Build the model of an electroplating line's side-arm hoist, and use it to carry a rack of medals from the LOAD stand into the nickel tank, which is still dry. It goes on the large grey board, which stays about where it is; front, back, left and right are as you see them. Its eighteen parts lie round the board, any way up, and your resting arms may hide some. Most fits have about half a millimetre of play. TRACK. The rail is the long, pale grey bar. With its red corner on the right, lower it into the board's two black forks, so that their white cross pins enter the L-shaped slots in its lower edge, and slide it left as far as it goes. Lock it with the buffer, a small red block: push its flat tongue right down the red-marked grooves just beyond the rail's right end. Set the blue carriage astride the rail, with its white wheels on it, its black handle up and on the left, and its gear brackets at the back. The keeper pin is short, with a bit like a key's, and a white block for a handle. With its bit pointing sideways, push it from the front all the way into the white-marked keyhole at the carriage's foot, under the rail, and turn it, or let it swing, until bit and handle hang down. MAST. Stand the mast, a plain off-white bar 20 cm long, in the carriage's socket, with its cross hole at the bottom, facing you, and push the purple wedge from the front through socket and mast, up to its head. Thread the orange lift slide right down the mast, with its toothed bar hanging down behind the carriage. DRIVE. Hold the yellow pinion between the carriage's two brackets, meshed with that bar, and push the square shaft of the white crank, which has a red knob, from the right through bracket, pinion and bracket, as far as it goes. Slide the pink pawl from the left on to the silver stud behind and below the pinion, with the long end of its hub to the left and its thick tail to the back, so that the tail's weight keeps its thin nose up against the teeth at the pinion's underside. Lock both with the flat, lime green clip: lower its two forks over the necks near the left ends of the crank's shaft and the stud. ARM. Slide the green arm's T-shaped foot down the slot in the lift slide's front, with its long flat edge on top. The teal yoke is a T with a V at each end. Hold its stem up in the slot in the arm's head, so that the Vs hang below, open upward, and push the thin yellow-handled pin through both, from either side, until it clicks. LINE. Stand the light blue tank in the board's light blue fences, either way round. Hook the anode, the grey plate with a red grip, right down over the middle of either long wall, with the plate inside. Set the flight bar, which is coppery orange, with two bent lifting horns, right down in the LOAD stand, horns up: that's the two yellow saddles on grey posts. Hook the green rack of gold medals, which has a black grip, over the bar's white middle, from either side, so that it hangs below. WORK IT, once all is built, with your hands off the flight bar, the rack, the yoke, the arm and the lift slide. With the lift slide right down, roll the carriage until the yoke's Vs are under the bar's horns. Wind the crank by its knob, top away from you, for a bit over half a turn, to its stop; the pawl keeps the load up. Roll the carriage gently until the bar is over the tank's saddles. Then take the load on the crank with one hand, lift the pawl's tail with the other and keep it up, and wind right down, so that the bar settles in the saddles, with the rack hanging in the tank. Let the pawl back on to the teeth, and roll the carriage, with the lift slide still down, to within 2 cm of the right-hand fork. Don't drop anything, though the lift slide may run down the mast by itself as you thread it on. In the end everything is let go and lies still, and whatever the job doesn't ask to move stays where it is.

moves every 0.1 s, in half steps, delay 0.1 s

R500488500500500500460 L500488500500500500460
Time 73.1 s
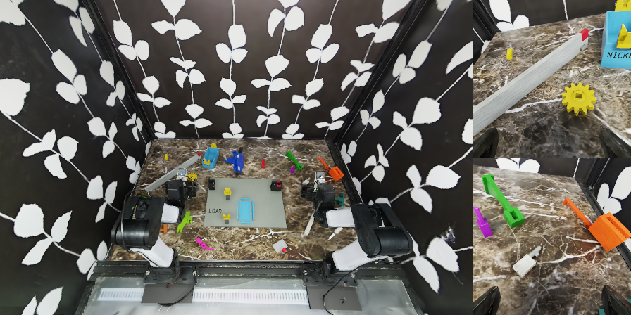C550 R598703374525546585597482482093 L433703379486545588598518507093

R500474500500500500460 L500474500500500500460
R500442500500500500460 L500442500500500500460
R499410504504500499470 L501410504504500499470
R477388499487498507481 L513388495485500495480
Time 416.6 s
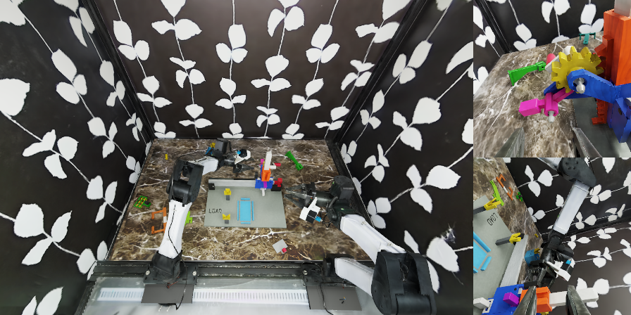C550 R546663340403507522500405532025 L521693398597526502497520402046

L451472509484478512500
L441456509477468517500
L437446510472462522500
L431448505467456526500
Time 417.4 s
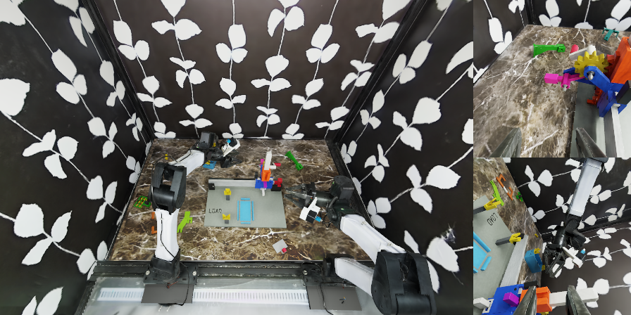C550 R546663340403507522500405532025 L503682399587544522525499403049

L412486472459442527500
L410486464459442527500
L408486461461440527500
L404492453461440527500
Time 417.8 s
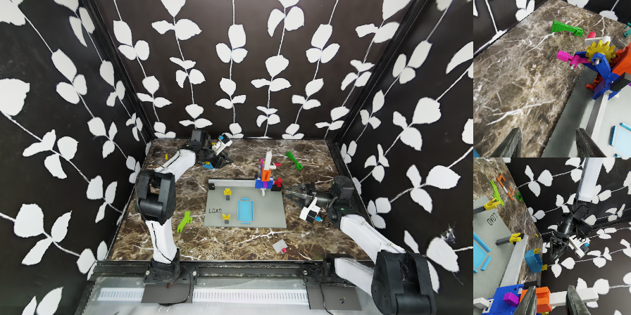C550 R546663340403507522500405532025 L491677395574558533549486414049

L400500446461438527500
L399506438461438527500
L397510432463438526500
L398516426463438526500
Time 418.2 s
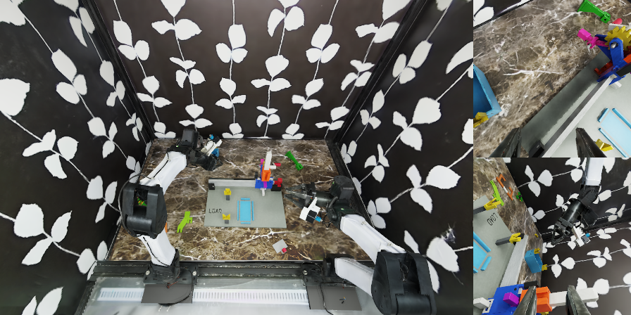C550 R546663340403507522500405532025 L477675387557572540572480433049

L397520422465440528500
L398530416463440528500
L399538409464440530500
L402550405462442531500
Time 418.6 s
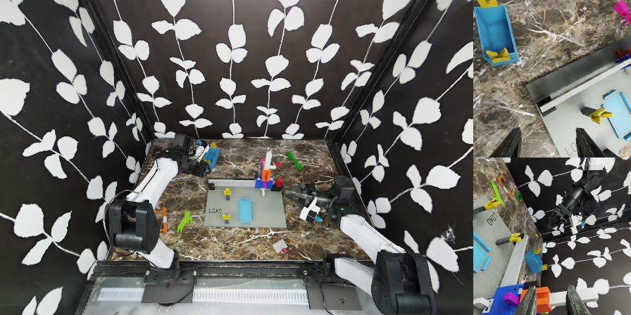C550 R546663340403507522500405532025 L464676375537584539588481458049

L403558400460444533500
L409572399458450534500
L414582398454454534500
L430586405455462530500
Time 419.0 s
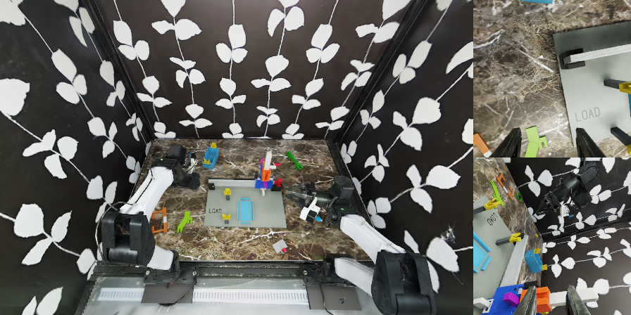C550 R546663340403507522500405532025 L451685361517594528598487483049

L441584415459470527500
L456576430466478522500
L465570442469484519500
L474556456475488516500
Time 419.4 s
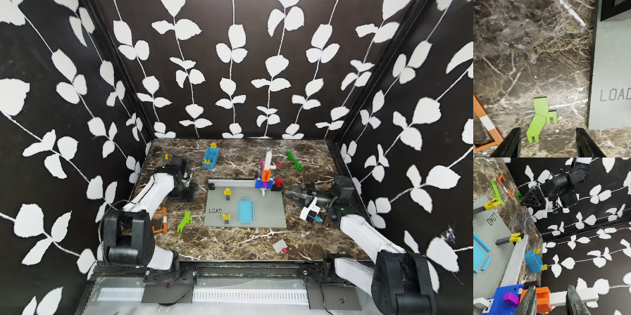C550 R546663340403507522500405532025 L445697348507599510600494496049

L476544466481492514500
L479526480488494513500
L483516487492494512500
L484512491494494511500
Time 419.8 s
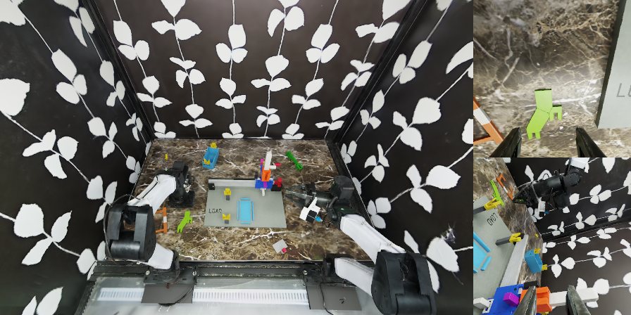C550 R546663340403507522500405532025 L444703344504600502600496499049

L484512491494494510500
L486510493496496509500
L486510493496496509500
L488508492496496509500
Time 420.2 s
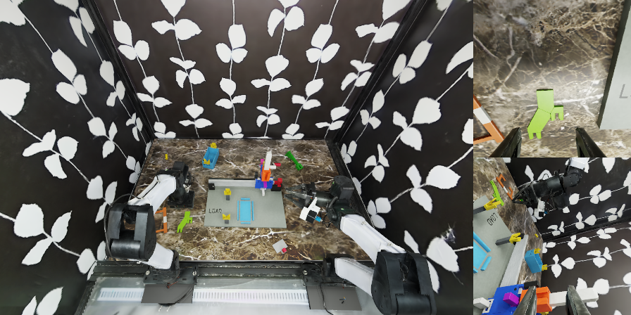C550 R546663340403507522500405532025 L443703344503600501600497500049

L490506494497498507500
L495504497
hold
hold
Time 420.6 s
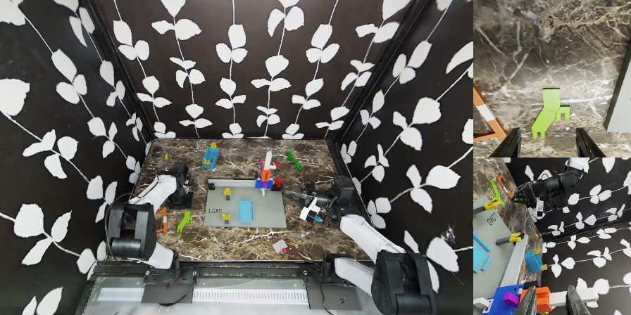C550 R546663340403507522500405532025 L442704343499600500600501501049

hold
hold
L502512500
L500524500
L500542500
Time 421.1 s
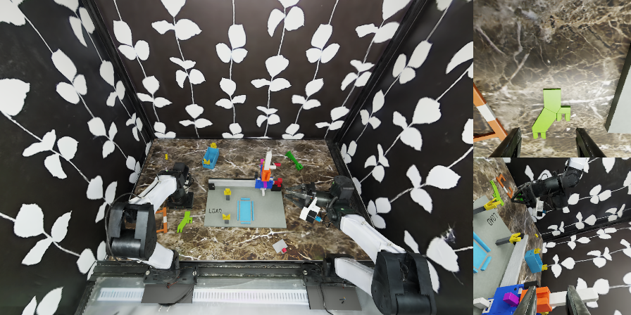C550 R546663340403507522500405532025 L442705343499600500600501501049

L501548504
L502538510
L503530514
L501524516506500499500
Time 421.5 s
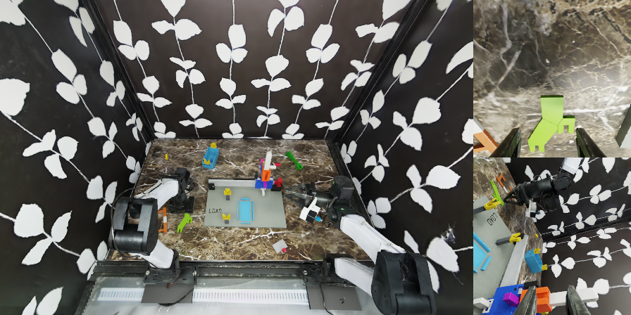C550 R546663340403507522500405532025 L441712341499600497600501501049

L503518512
L502516510
L502514508
L501516506
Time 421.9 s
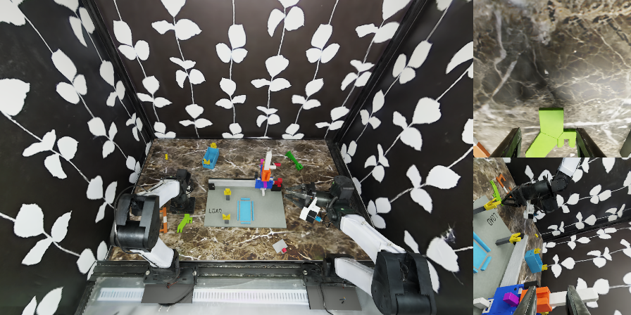C550 R546663340403507522500405532025 L442716343499600498600501501049

L501518504
L501512504
L501512506
L501512506
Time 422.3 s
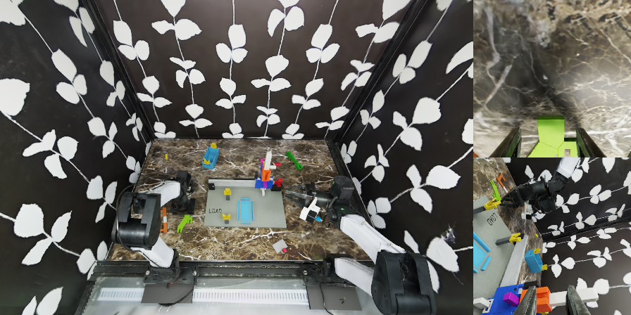C550 R546663340403507522500405532025 L442718343499600499600501501049

L501510504
L501506504
L501502504
L501502504
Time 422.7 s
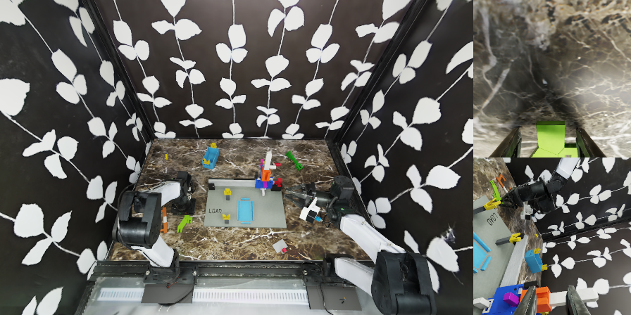C550 R546663340403507522500405532025 L442719343499600499600501501049

L501502504
L501502504
L501502504
L501502504
L501502504
L501502504
L501502504
hold
L500502502500500500460
L500502502500500500460
L500502498500500500469
L498502498500500500477
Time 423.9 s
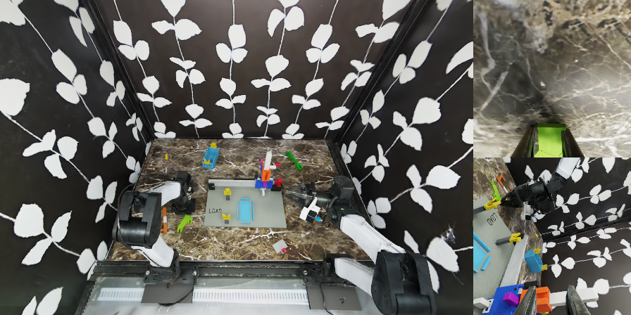C550 R546663340403507522500405532025 L442719343500600499600500501023

L497502497500500500477
L497502497498500500477
L497502497
L497502497
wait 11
R506500509498502498500 L500488498
R514500519495504497500 L500476498
R520492545487508495500 L501452516508500500490
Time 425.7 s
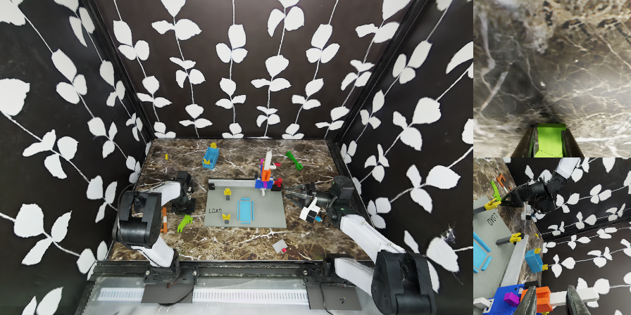C550 R546663341403507522500405533025 L442719343500600499600500502023

R524484562482510494500 L504428530514500499490
R518486574476512493500 L509408553525502495490
R516494574472512492500 L517398570533502493490
R514500573467512491500 L521404569533504491490
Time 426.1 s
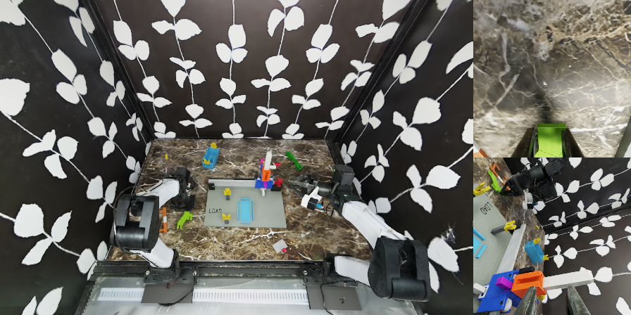C550 R549660351404511526500408540025 L442713347500600505600500502023

R512502573467510489500 L529410567532506487490
R509504572467510489500 L535412568533508485490
R507510568464510487500 L542410571535508482490
R506516564464510487500 L549406575539510479490
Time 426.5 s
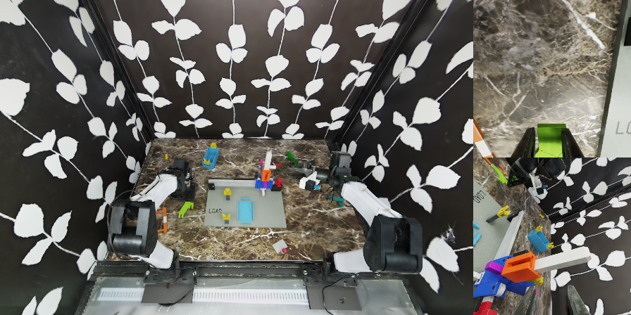C550 R551659365406520529499415553025 L444703356504598518600496501023

R503520563464510487500 L554404580540512477490
R501522559464508487500 L559404583542514477490
R496526556462506486500 L565402584542516475490
R495530554462506486500 L570402585544518474490
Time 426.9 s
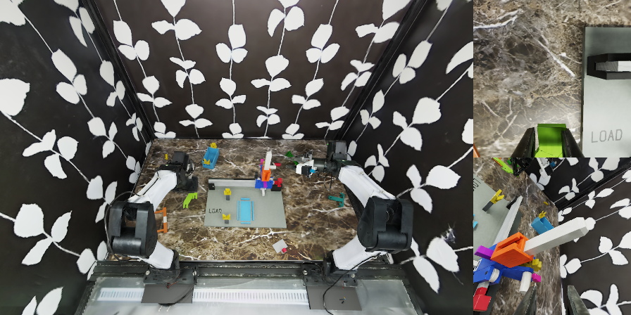C550 R553660377410530531497424565025 L449695365512595530599488497023

R494532550462506486500 L569406583542520475490
R493540544460506484500 L573410582539520473490
R493542542460506484500 L577412582539522471490
R492542537460504484500 L576414578539524473490
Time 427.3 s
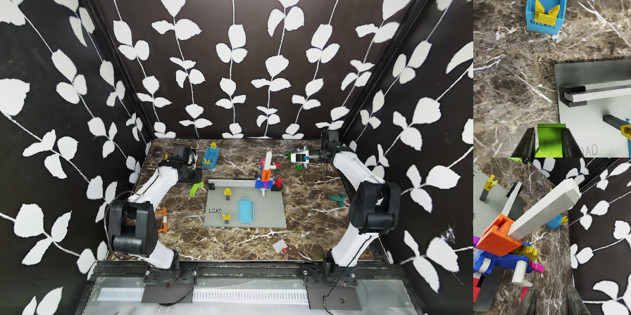C550 R552664388413541528494435576025 L456687375523588542597480489023

R491550533460504484500 L580412577539526471490
R490554531457504483500 L584408578541528471490
R489554523460504484500 L581410573539526473490
R488560519459504482500 L586408567541530473490
